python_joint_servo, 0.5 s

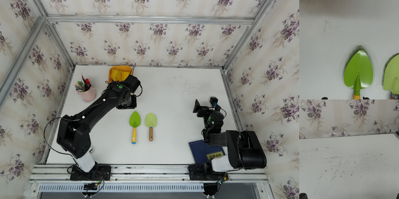R joints -1 88 14 63 2 3, 370 -316 129, 98 -5 -19, -6 -100 -5, 89. L joints -31 101 86 -62 -7 -35, 330 125 153, 27 -1 -96, 6 -100 3, 32. Camera -94 24 940, 51 -2 -86, 0 -100 2
right.servo_j([-0.020, 1.537, 0.240, 1.100, 0.027, 0.050])
right.gripper.move(0.089)
left.servo_j([-0.549, 1.760, 1.506, -1.079, -0.118, -0.603])
left.gripper.move(0.032)

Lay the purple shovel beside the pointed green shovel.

left.servo_j([-0.282, 2.090, 1.987, -1.174, -0.115, -0.362])
left.gripper.move(0.038)
